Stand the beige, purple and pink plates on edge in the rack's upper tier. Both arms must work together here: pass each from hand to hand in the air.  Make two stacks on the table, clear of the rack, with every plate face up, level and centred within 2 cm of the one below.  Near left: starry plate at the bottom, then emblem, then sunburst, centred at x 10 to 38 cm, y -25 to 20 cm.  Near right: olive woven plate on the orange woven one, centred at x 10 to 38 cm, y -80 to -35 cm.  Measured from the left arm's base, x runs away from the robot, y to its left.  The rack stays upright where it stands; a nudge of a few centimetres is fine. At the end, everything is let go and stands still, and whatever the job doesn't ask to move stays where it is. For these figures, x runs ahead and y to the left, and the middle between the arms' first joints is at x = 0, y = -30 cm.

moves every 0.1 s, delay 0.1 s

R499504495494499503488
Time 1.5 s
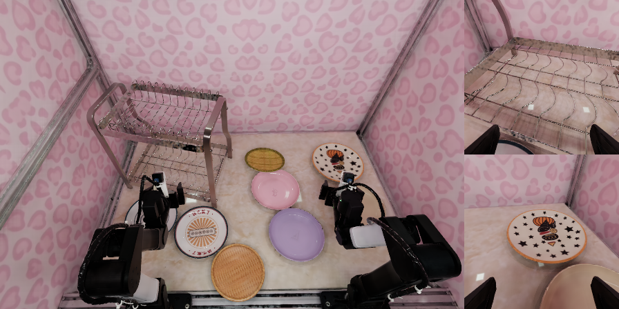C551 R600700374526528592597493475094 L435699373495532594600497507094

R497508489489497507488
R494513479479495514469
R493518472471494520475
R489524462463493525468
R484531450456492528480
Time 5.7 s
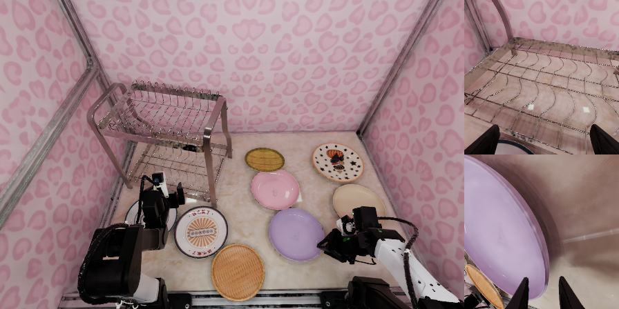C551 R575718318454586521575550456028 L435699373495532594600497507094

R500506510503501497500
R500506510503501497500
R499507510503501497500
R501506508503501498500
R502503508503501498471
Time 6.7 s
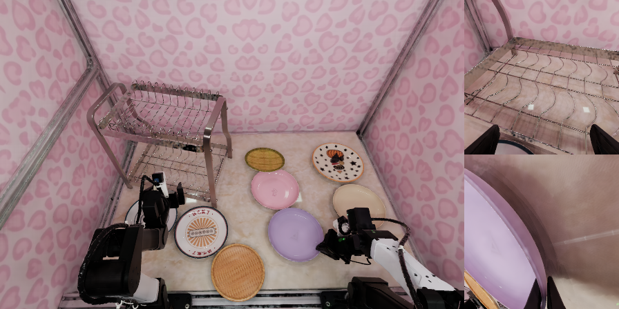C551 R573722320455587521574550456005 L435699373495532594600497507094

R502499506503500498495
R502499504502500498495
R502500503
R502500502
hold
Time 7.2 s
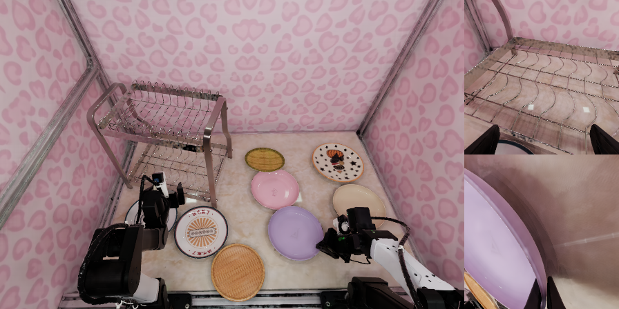C551 R573721321455586523575550457005 L435699373495532594600497507094

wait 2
R501487501 L504488494500502499495
R501474501500500498496 L508477488500504499495
R500452500499500498496 L515453478501508497486
R497436498498500499496 L522439470500512496488
R492429495499499499496 L527435465497515496483
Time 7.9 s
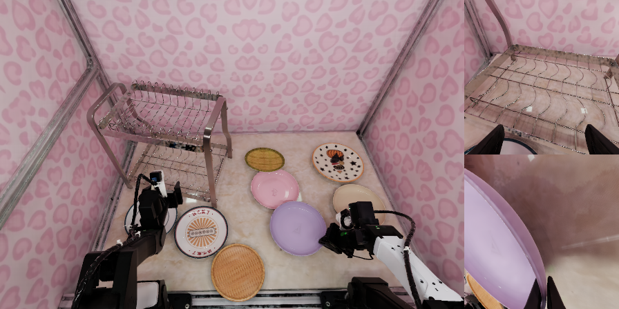C551 R575712324459588526577548459005 L437689369498529596600496503082

R487430491500498498495 L529437463494516495489
R476435495508494496496 L532446460490518495484
R469436502517492495496 L534453458488519495489
R464437512525490494495 L538454457488520494484
R464434521530492493496 L541451456489521494489
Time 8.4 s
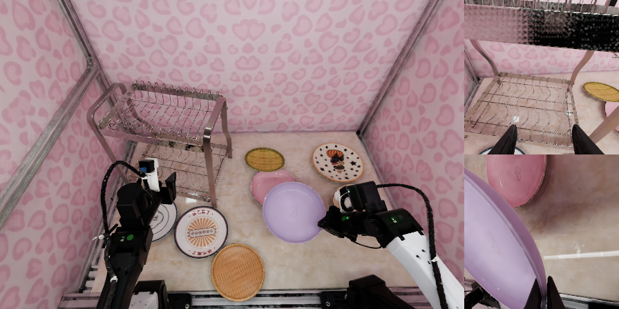C551 R565684327462585536585548478005 L446656356517524595598492485055

R464431530535492493496 L548451457490524493488
R463426536539492494496 L553451458491526492493
R464424539541492495495 L563461463491530491495
R463420539542491495496 L569469467491532491500
R462417538543490495496 L560483476491528492500
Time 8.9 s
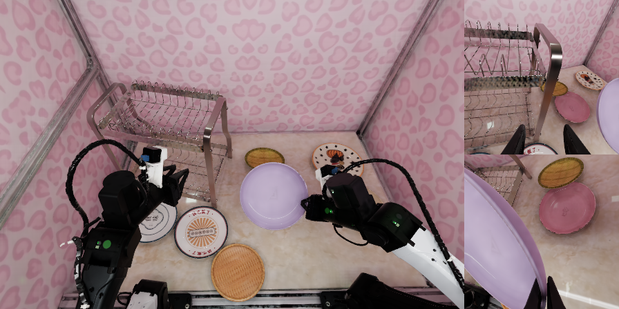C551 R549661335461569560591539515005 L467632342549526583587484454040

R461415537543489495496 L547487481492522493500
R467426531538490496496 L525488487496513494500
R474436525532492498496 L512488490499507496500
R485453515522495500496 L505487490502504497500
R492465508515497503496 L503486492502502497500
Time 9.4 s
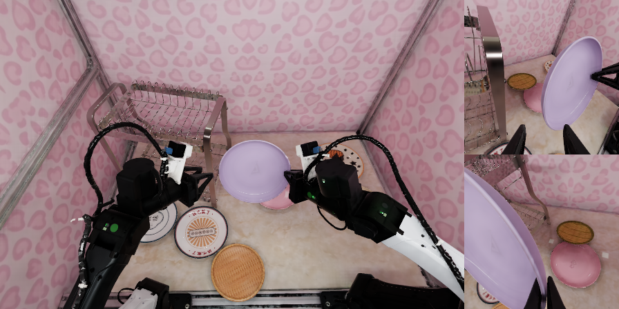C551 R536641346456545578590518540005 L481632339567531567574474438040

R496473503510498504496 L502486492503502497500
R497477501507498505496 L502486493503502497500
R497479500505499505496 L501488494503501498500
R497480500505499506496 L501492496
R497482500504499506496 L501497498
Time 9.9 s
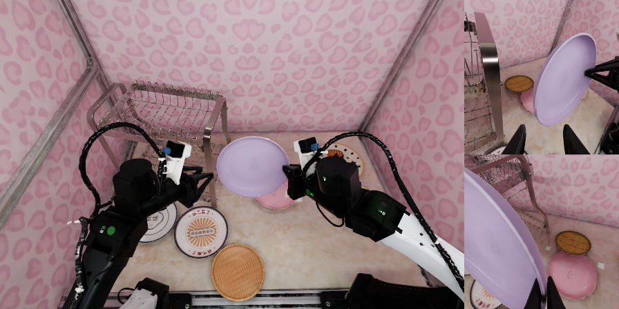C551 R535637348455540580589514543005 L482629337569528567573473436040

R498487500503499504496
R499492499502499503496
R500495498
R500498498
hold
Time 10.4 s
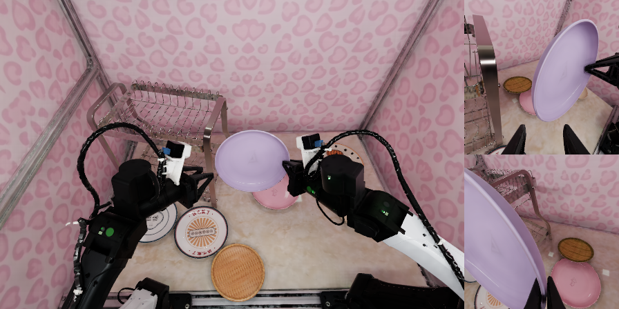C551 R534633348453535581588516544005 L482628337569528567572473436040

R499503499 L499501502
R499504500 L499501502
R500504500
R500504500
R500503500
R500503500
R500504500
R500503500
R500503500
R500503500
R500503500
R500503500
R500503500
R500503500 L505502509503502500500
R500503500 L509503517506503499500
R500503500 L515503523507504499500
R500502500 L519501524508504499500
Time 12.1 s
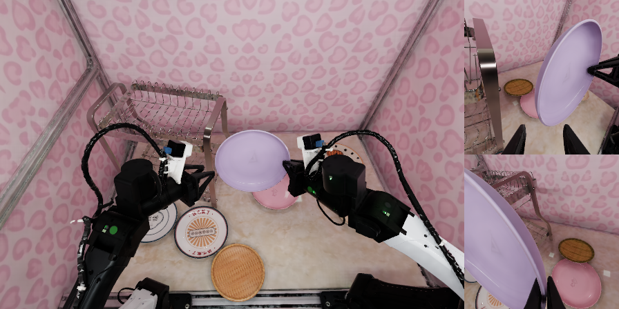C551 R534632348453535581588516544005 L483629340570526567572475435040

L515496517507504499500
L515495512506503500500
L513491508506502499500
L514493508505502500500
L511496509504500500500
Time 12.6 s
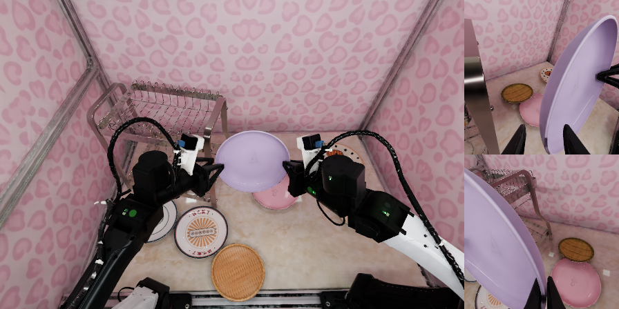C551 R534633348453535581588516544005 L489632347572524565569476432040

L508496508
L507495506
L507496506
L508498506
L508498506
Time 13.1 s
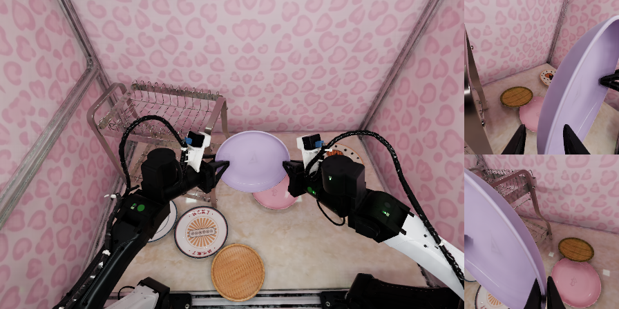C551 R534633348453535581588516544005 L492632350572523566570478432040

L505496503501500500460
L503495501501500499460
L501494500501500499483
L501494500501500499491
L501494500501500499491
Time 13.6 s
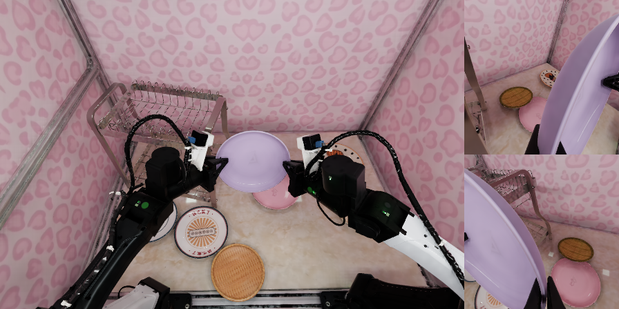C551 R534633348453535581588516544005 L494633351572523566569478432010

L501494500501500499491
L501494500
L501494500
L501494500
L501494500
L501495500
L501495500
L501496500
L500496500
L500496500
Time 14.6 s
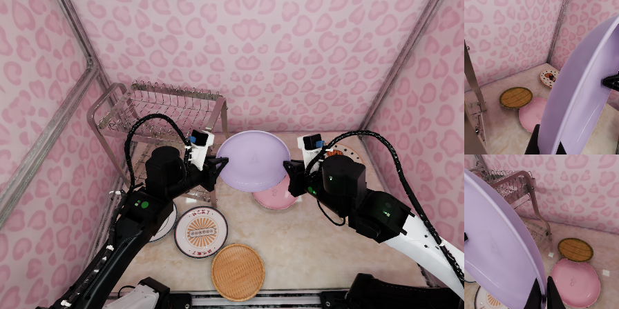C551 R534633348454535582589516544005 L494633351572523565569478431010

L500497500
R499501500499500500526 L500497500
R499502500499500500526 L500497501
R498501500499499500518 L499498502
L498501501
L498502500
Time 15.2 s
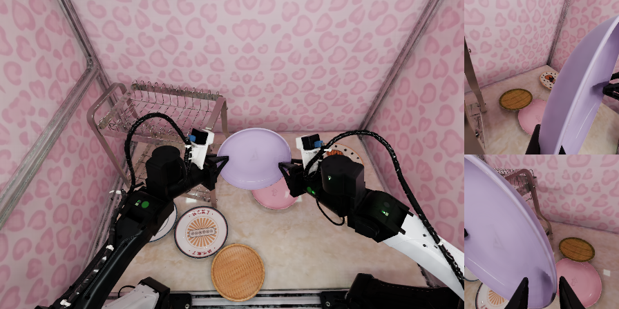C551 R534633348453535581588516545029 L494631352572522566570477432009

L499502499
R502499500 L500502498
R502499500 L500502498
L500502498
L500502498
L500502499
L500502499
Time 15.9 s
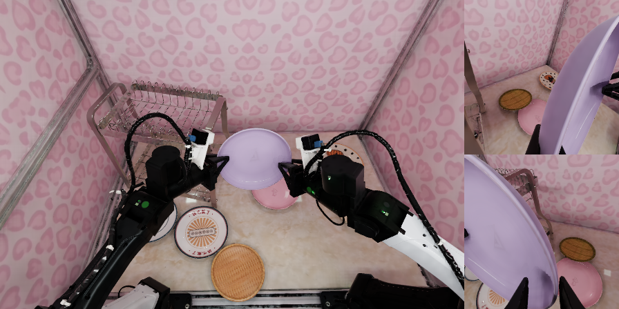C551 R533633348452535581588516545029 L494631351572522566569477432009

L499502499
L499502500
L499502500
hold
L500502499
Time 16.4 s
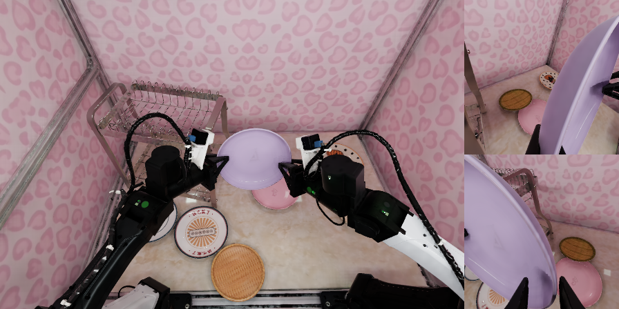C551 R534633348453536581588516545029 L494631351572522566569478431009

L500502499
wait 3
R505495491
R511492481
R520487472
R526486467
R536493475499502500500 L491492499501496501492
R542504483497503499500 L482483498502493502492
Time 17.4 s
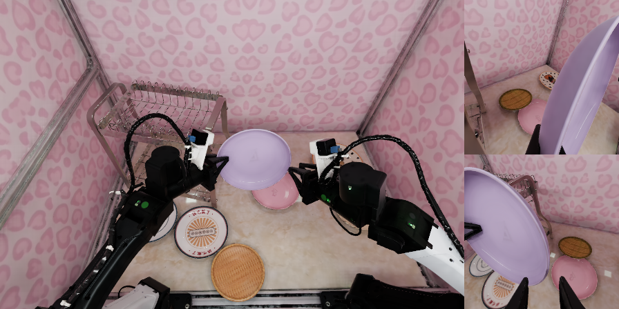C551 R540627339452533581587517545029 L494631351572522566569478431009

R545523491492510504500 L464465496503486502492
R545539495488516508500 L450447495505480503492
R540557496483522514500 L440435493507476503492
R539561498480528519500 L437436491506474504492
R541562501479533522500 L435447493503473505492
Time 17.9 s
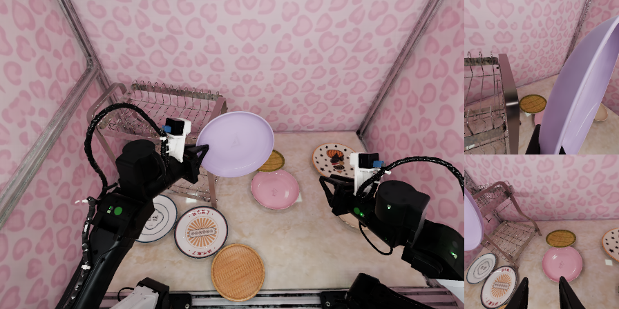C551 R559633334463533587591532527029 L479614349558517580581483444009

R545560501479536524500 L434456497500472506492
R548560500480538525500 L430466502499471506492
R548559498480538526500 L428471506498470506492
R547561497480538526500 L425480512498468506492
R545561496480537526500 L424484515499468506492
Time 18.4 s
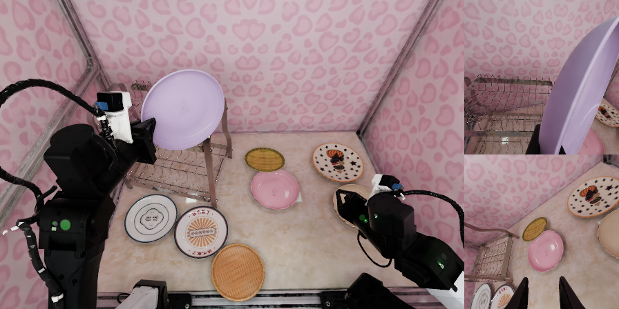C551 R577653334492547588577559476029 L451591348522511597597491479009

R542563494480535526500 L422494522499467505492
R538563493480533527500 L420499525500467505492
R536563493481531528500 L421502530502467506492
R533562493481530528500 L421500534505467507492
R530564494481529529500 L432501543505471507492
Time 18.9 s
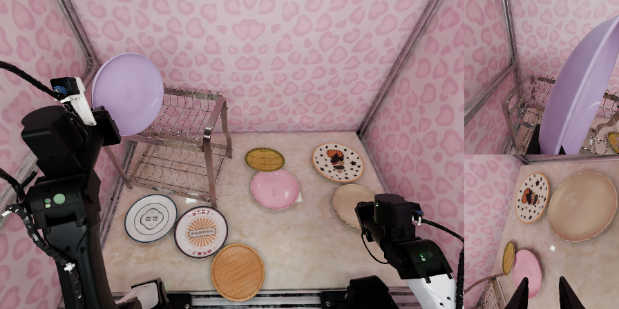C551 R599673333518566573530567432029 L420591356480514597598497521009

R528563495481528529500 L441500550505474507492
R524563497484525527500 L460498557503482507492
R520560500488521523500 L474497560502487506492
R509552503494512516500 L489495557502492505492
R502543505498505509500 L497494553502495505492
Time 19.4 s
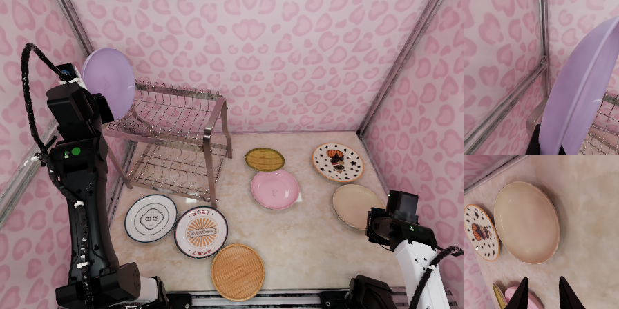C551 R613696331518587546480549415029 L403599379456516589590505543009

R497526506502500505500 L500500542501496505492
R498514504502500503500 L501508536499496504492
R498508502 L502513529498497504492
R498509499 L502513526498497503492
R497510496498499502500 L500504517501497503492
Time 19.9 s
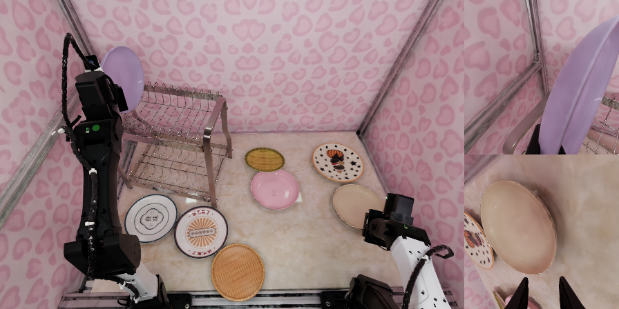C551 R613702333516587547475550417029 L404606395455520587589511544009

R497511495497499502500 L499496510503497502492
R497510495497499502500 L498491505504497502492
R498507497 L498492504504498502492
R499504498 L499493504503498501492
L500494504503499501492
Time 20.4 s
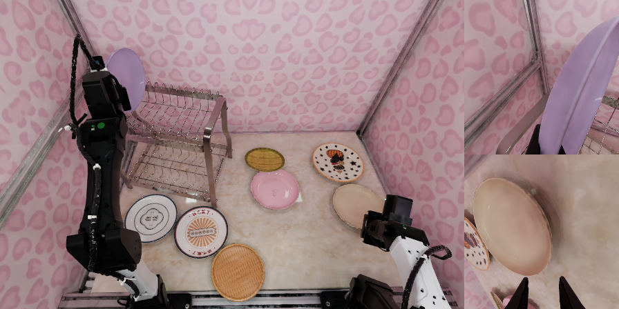C551 R612705332514588546474548416029 L404608397453520586588513545009

L500496504
L499497504
L499498503
L500498501
L500497499
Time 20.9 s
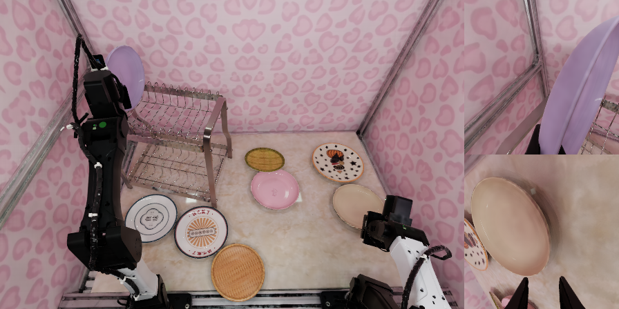C551 R612705332514588546475548416029 L404607399452518586588512546009

L500497499
L500498499
hold
hold
hold
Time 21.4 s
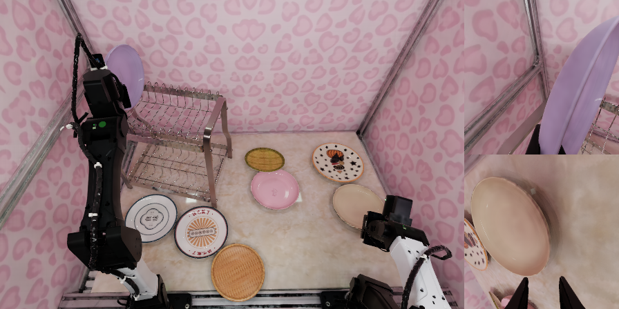C551 R612705332514588546475548416029 L404606398452517586588512546009

R500509503501501500500 L499508498497499500492
R501518506503501500500 L497515497495499501492
R502525509503501500500 L497522497492499501492
R503523513505501499500 L498528497490499501492
R504511515506501499500 L498523496492499501492
R505506517506501499500 L499523496492499501492
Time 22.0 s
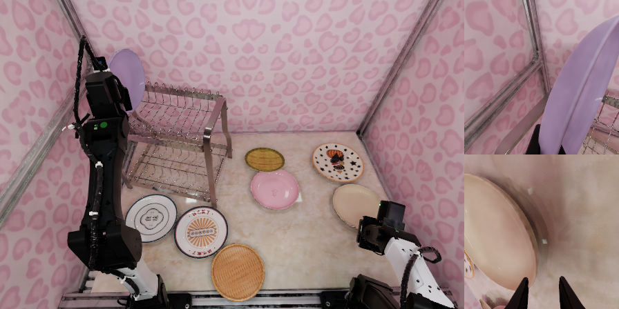C551 R612715332513588545475547415029 L404610399452521585588515546009

R505505518506501499500 L500523495491499501492
R503505514504501500500 L501518495493499501492
R502506511503501500500 L501518494493499501492
R502504511503501500500 L500519494492499501492
R502506510 L499518494492499501492
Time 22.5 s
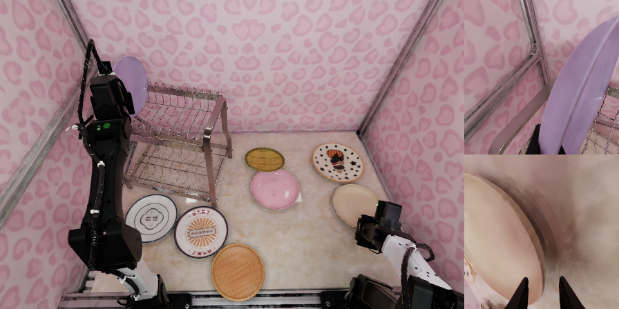C551 R614718336514587548475550417029 L404614400452524584588519544009

R501506508 L499517493493499501492
R501505508 L499515494494498500492
R501504508 L499514494495498500492
R501505508 L498513494495498500492
R500504507 L498513494495499500492
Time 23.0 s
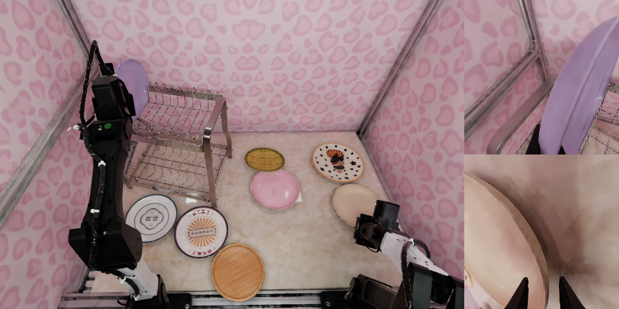C551 R614721338514586548475550417029 L405616399452526584587521544009

R500502505502501500470 L498513494495499500492
R499499504502501500470 L498512494495499500492
R499499503501501501489 L498512494495499500492
R499499502501501501495 L499510495496499500492
R500499502501501501495 L499509497496499500492
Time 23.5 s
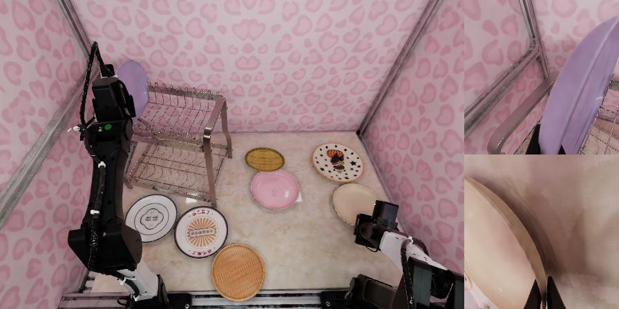C551 R615722339514586549475551418005 L405617399451526583587521544009

R499499502501501500495 L499508498496499500492
R499499502 L499508499496499500492
R500499502 L499507499496499500492
R501499502 L499507499497500500492
R501499502 L499507499497500500492
